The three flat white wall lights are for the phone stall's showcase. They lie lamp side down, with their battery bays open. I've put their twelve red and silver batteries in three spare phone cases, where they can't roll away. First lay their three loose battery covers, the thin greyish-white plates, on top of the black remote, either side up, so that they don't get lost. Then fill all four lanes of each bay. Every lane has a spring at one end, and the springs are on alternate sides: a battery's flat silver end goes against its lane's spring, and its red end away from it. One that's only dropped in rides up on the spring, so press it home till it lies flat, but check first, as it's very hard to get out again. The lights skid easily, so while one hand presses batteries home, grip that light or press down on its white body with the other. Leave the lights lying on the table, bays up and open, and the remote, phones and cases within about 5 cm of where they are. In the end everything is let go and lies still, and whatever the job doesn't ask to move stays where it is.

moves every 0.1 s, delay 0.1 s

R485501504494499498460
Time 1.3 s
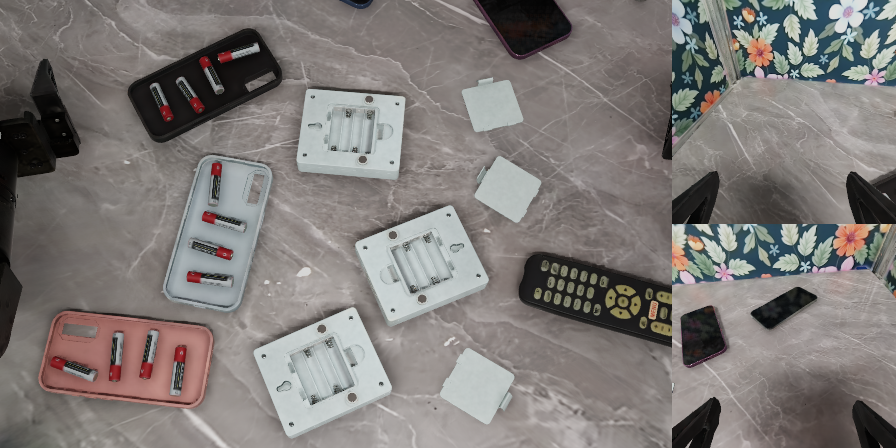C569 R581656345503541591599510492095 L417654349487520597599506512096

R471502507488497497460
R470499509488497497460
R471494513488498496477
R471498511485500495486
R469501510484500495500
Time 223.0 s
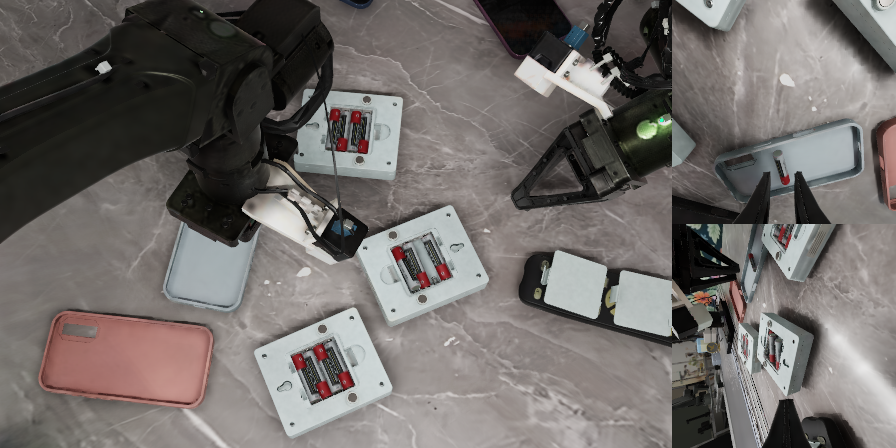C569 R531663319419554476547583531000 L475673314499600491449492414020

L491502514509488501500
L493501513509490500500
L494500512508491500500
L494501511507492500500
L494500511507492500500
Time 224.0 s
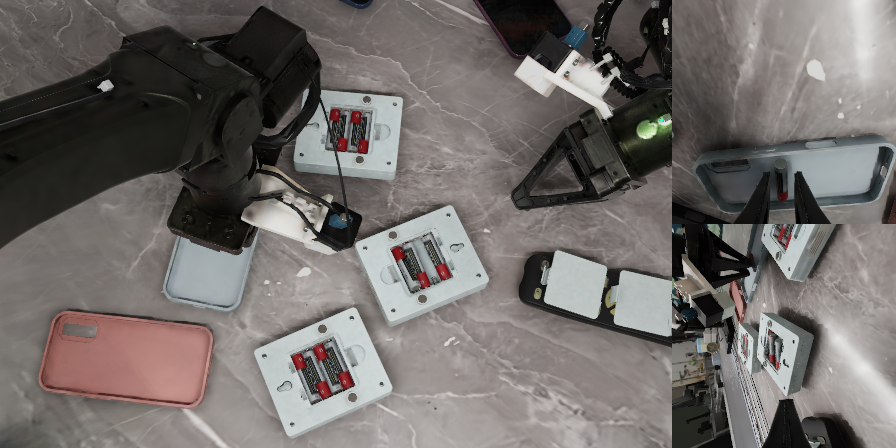C569 R531663319419554476547583531000 L473679317499600497463497407020

L494497507504497501500
L494497506503497501500
L496496506503498501500
L498496505503498500500
L500496503
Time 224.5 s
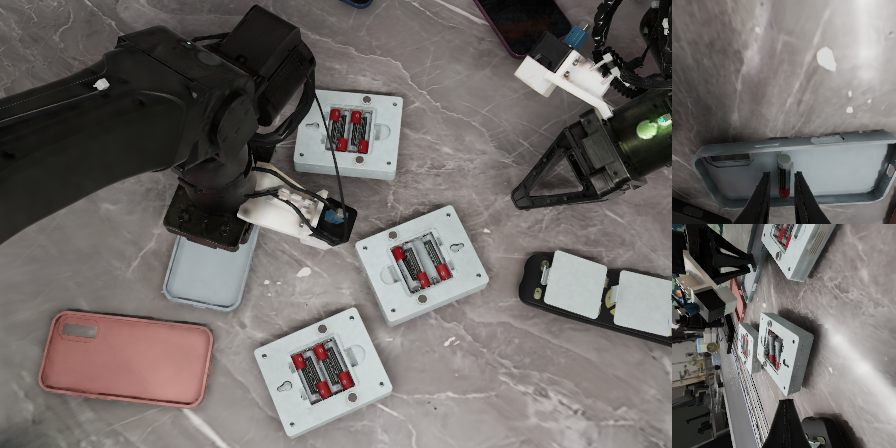C569 R531663319419554476547583531000 L471680318498600499465498406020

L501496502
L500496501
L500496500
L500497500
hold
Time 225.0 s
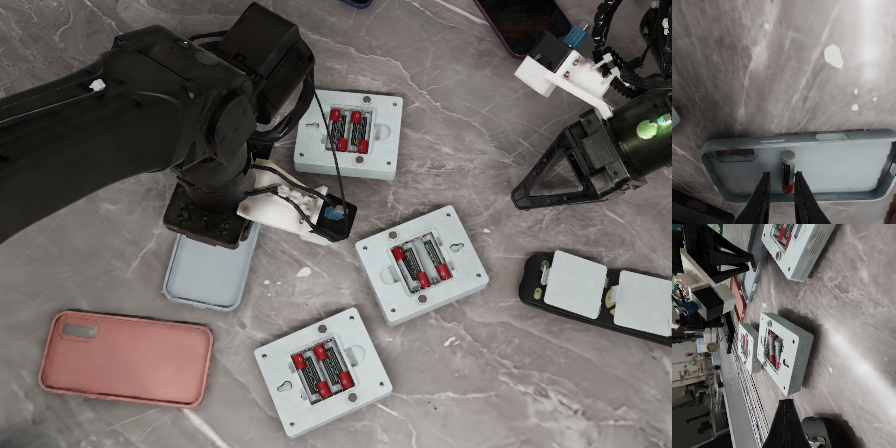C569 R531663319419554476547583531000 L471679319498600501466500406020

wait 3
L499507498497501501500
L498513496495501503500
L498517494494501504500
L497522492493501504500
L497522492493501504500
L498521493493501504500
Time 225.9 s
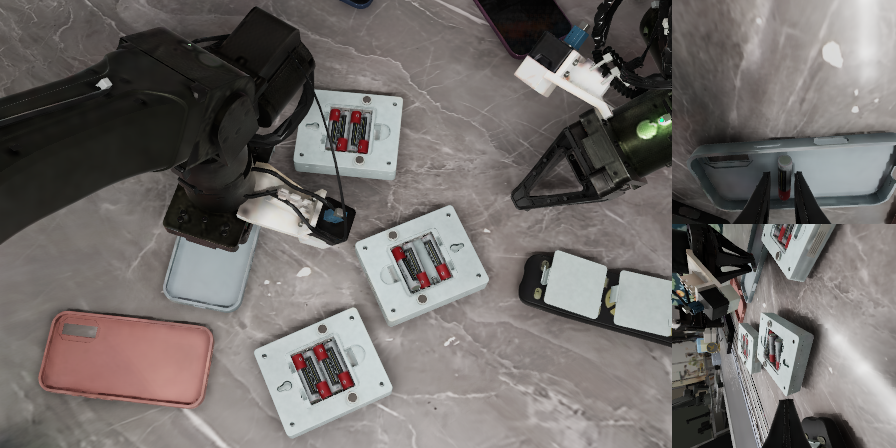C569 R531663319419554476547583531000 L470681318497600498466497406020

L499517495494501503487
L499513496495501502487
L499512495495501502493
L499512494495501502500
L499512494495501502500
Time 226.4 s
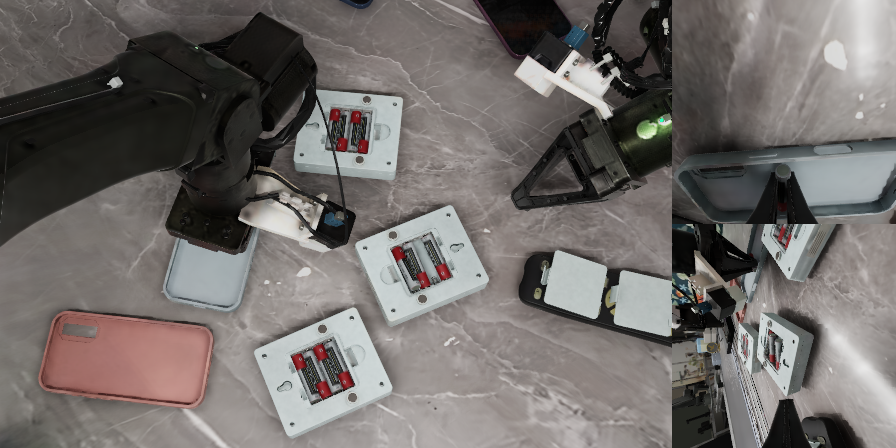C569 R531663319419554476547583531000 L470683318496600497466496406009

L499512494495501502500
L501497498500501500500
L504483502504501497500
L504482503504501496500
L507469499503507496500
L509459495500513496500
L510458492497515497500
L520457491496520495500
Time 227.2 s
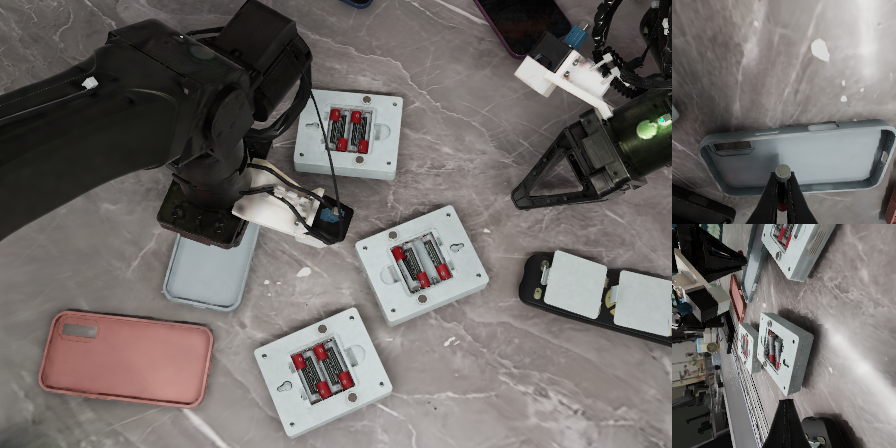C569 R531663319419554476547583531000 L471676318498600499462498408009

L528460486495524495500
L524471485495520496500
L530480485495519496500
L535489485494519496500
L537492487495518496500
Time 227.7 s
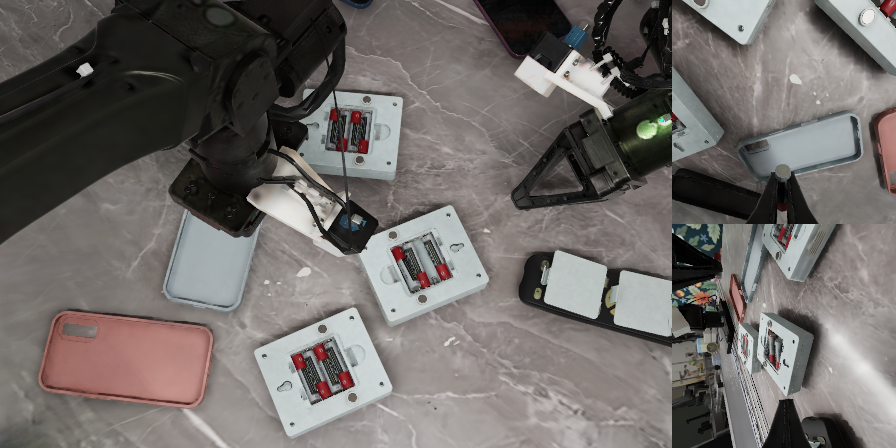C569 R531663319419554476547583531000 L479665315501600496442497418009

L543498487494519495500
L544501486494519496500
L542501488494518496500
L545500487495519495500
L545500486494519495500
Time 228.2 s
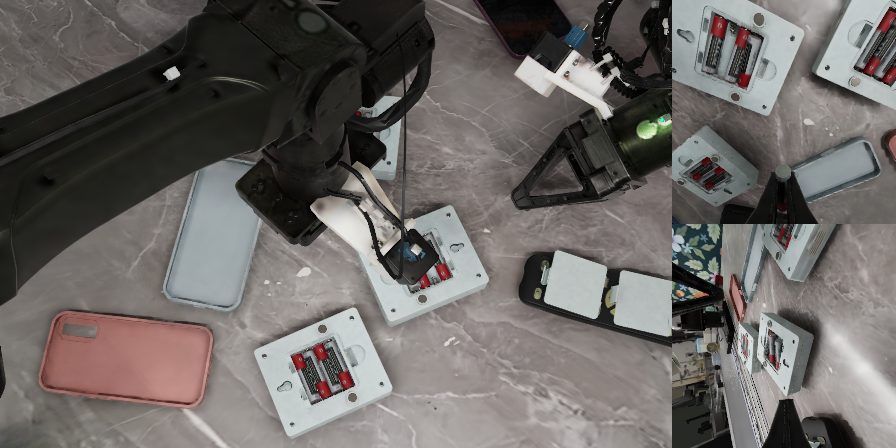C569 R531663319419554476547583531000 L494664311504600492426498433009

L542500487495518495500
R490500498 L540504487495518495500
R483500496 L534506487495517496500
R479500495 L530507488495515496500
R477498494 L527506489495513496500
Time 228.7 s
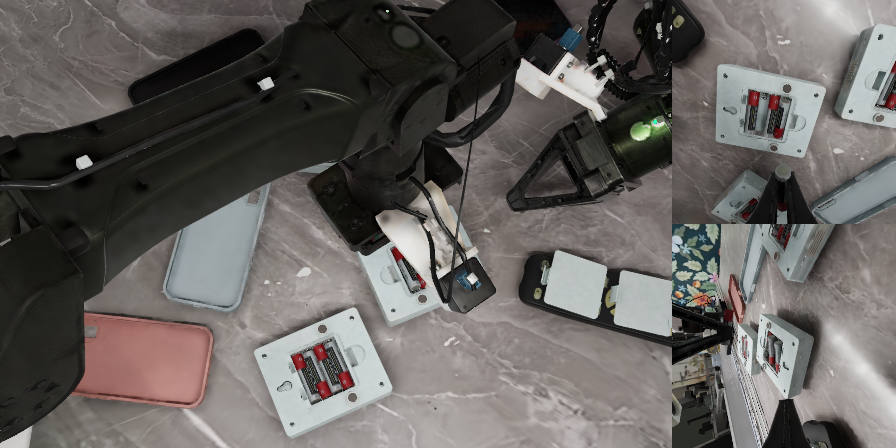C569 R529664319420555475547583530000 L508665308506599488414500450009

R483496499 L520504491496510497500
R487498501501501502500 L517505492496509497500
R489501502 L514506492497508497500
R489503500 L513508492497508497500
R488504499 L514509493497507497500
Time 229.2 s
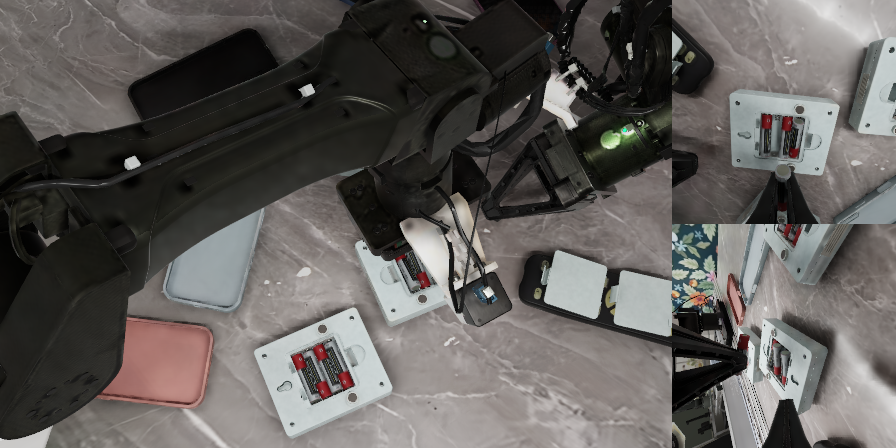C569 R524665317421556475548582531000 L513667306507599485409500458009

R489505498 L514510493497507497500
R489505499 L514511494497507497500
R490505499 L514509494497507497500
R491503500500500503500 L513506494497506497500
R493501500500500503500 L512504495498504497500
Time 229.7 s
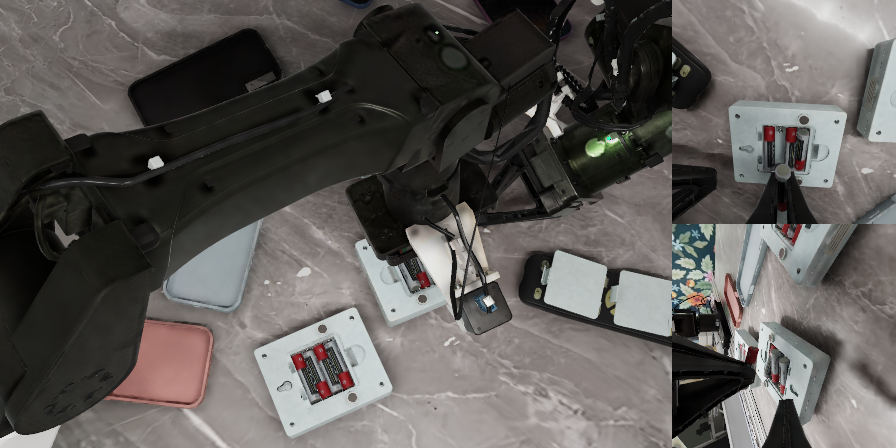C569 R521667317421556475548582531000 L515670305507598484407500463009

R494501500 L511501496498503497500
R495501499 L511501496498503497500
R495501499 L510501495498503497500
R495501498 L510501495498503497500
R496501498 L508501496498502498500
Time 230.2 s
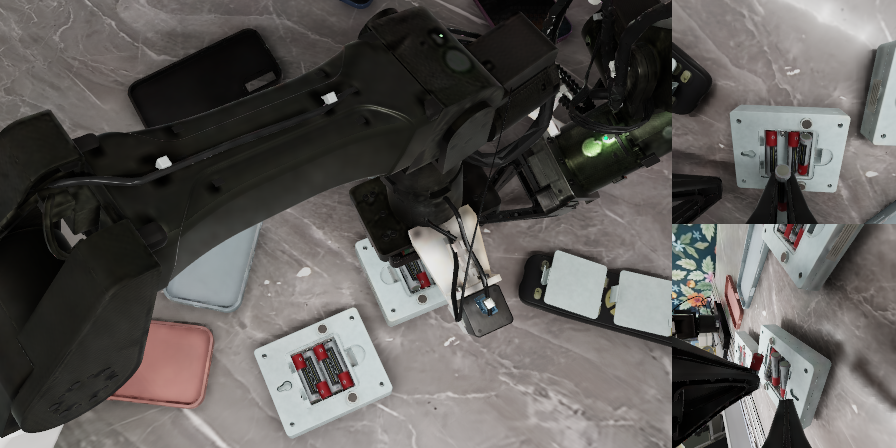C569 R521667317420555476548582532000 L516670305508598483406501465009

R497502499 L506501498
R499502500 L502500499
hold
hold
hold
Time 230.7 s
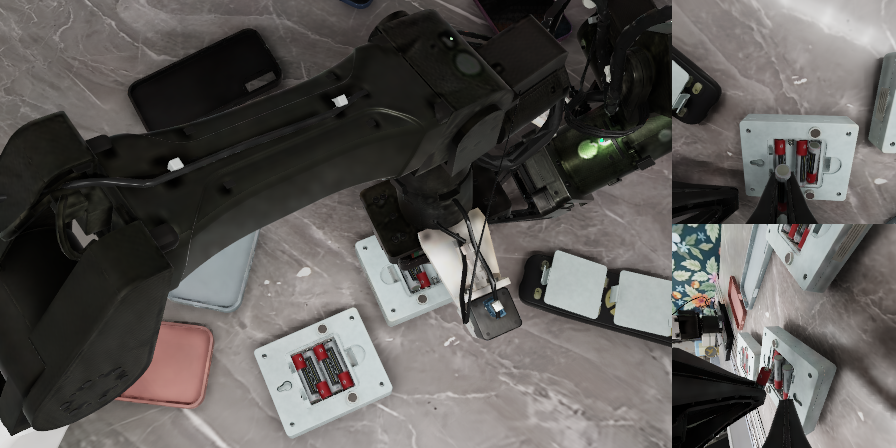C569 R520667317419554475546583531000 L518670304509598482406502466009

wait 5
L497504500
L496507500499499502500
L496510500498499502500
L496511500498499503500
L495514499497499503500
L495515499497499504500
L496512499498499503500
L496511499498499503500
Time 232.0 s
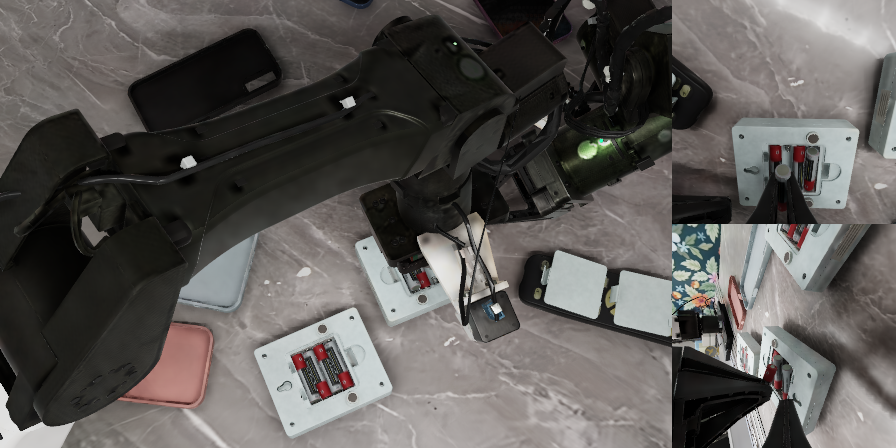C569 R520667317419554475546583531000 L517673304507598480406500466009

L496509500
L497508500
L497508500
L497507500
L497506500
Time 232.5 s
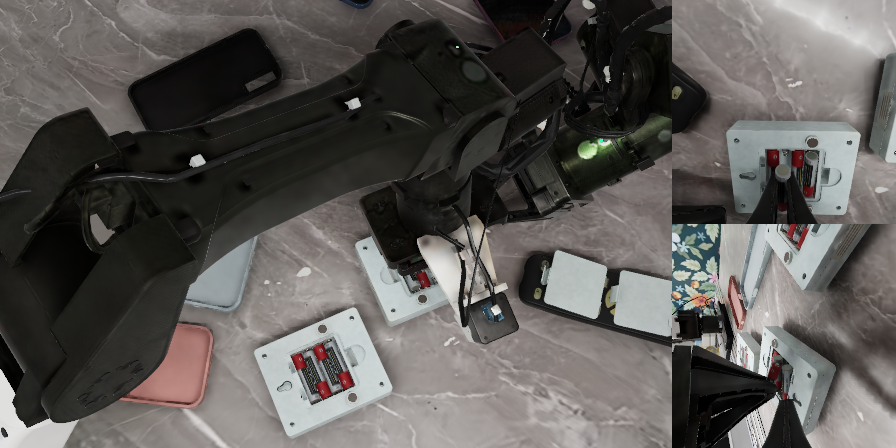C569 R520667317419554475546583531000 L517674303506598479406499466009

L497506500
L497506500
L497505500
L498502500
L498501501
hold
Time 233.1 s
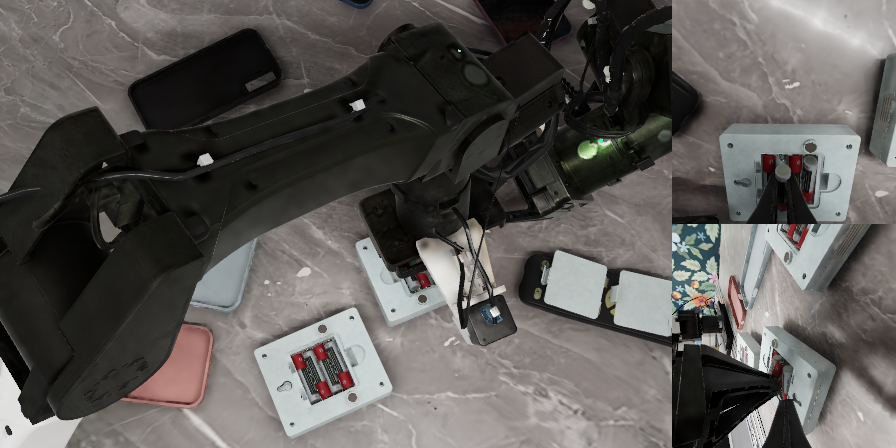C569 R520667317419554475546583531000 L516675303505597478406497466009

hold
hold
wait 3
L501500500500500500506
L501500500500500500506
L501500500500500500505
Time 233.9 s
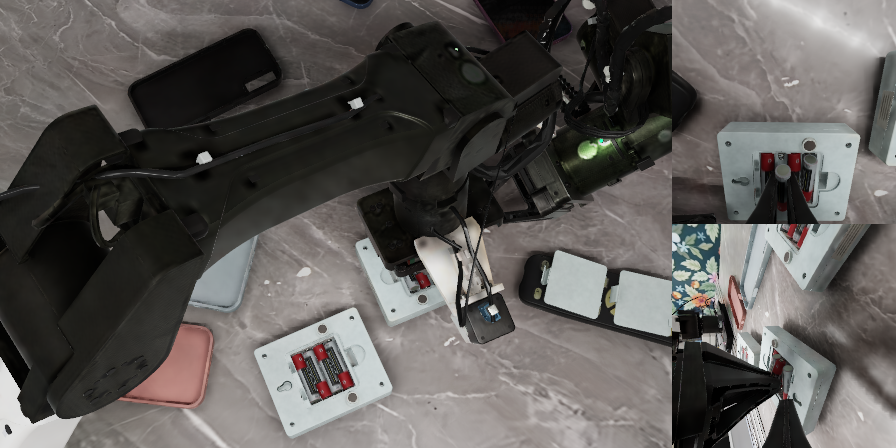C569 R520667317419554475546583531000 L516675303505597478406497466011

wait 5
L503489501502501497500
L504479502504501495500
L505476504504498494500
L506474506503494492500
L506473508502488490500
L506474510500482489500
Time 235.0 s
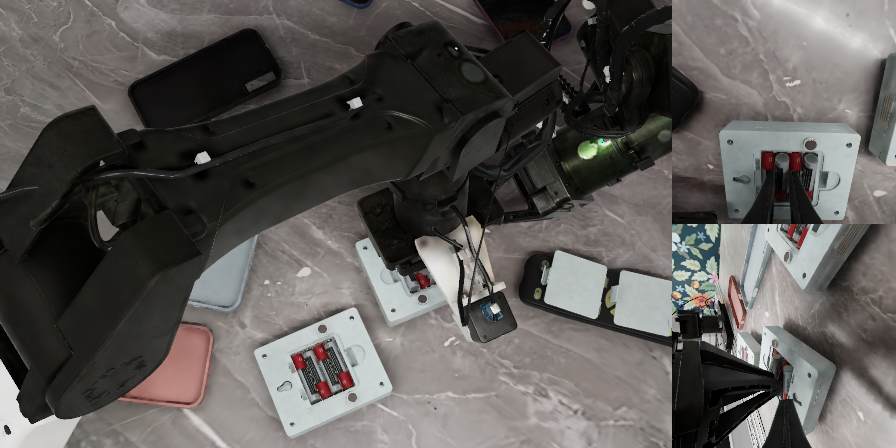C569 R520667317419554475546583531000 L516675304506597479407498463014

L505477510498478489500
L506480510497476489500
L507482509495476489500
L508482508495476488500
L509482508495478488500
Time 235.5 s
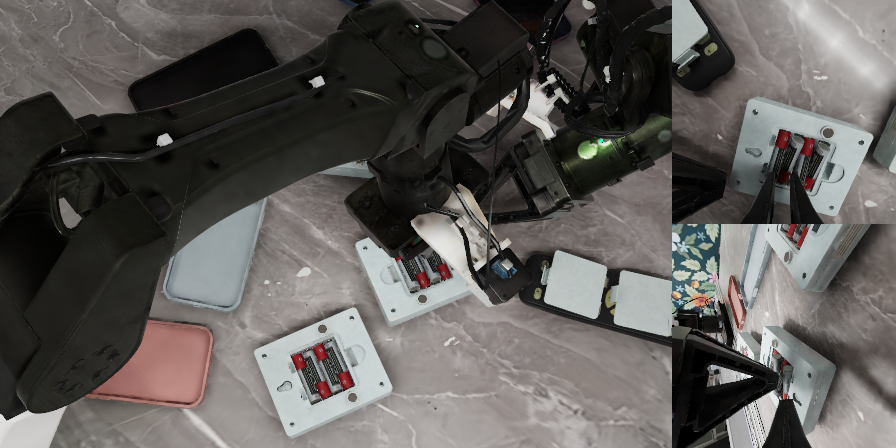C569 R520667317419554475546583531000 L517673307518596477420501440014

L509482507495479489500
R498500500501500500500 L509484506497486491493
R495501500502500501500 L508487504499492493493
R493502500503500501500 L506490502500496495500
R491502500504499501500 L505493500500498496500
